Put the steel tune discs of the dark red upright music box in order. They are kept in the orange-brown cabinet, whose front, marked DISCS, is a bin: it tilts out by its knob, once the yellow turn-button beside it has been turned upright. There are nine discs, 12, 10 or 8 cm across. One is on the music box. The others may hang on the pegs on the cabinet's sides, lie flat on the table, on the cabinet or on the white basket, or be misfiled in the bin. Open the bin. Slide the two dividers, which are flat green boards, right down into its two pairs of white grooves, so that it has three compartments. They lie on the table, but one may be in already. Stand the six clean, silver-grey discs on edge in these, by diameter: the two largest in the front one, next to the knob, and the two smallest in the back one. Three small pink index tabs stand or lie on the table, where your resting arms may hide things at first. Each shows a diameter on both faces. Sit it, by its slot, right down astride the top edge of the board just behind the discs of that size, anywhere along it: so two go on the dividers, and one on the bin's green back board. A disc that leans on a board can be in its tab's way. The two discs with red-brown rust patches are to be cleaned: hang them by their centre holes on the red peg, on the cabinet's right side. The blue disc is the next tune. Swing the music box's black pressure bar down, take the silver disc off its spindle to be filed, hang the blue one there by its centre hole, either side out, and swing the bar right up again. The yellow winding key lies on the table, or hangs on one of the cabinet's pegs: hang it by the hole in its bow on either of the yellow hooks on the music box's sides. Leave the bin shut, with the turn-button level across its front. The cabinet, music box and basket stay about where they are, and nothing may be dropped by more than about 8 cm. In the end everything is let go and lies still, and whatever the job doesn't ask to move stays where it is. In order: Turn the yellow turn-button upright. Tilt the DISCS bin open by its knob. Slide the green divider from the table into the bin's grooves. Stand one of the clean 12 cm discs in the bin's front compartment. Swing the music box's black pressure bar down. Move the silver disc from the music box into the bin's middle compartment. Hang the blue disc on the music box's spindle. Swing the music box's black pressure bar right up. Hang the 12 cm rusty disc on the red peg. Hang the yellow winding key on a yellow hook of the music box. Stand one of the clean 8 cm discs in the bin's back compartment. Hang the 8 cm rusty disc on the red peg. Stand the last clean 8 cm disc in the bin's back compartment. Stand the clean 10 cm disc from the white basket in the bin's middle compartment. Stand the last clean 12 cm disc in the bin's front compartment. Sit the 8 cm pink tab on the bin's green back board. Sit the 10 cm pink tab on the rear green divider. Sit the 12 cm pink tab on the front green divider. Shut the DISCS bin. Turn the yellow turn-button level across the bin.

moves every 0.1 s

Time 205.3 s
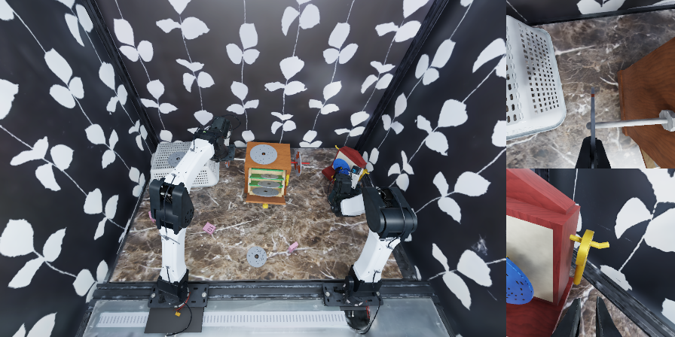C550 R625690388575527560566479427017 L474668406509586550599497487003

L477498501500494505498
L477498501500494505498
L478498501500494504498
L478498501500494504498
L480499501500495504498
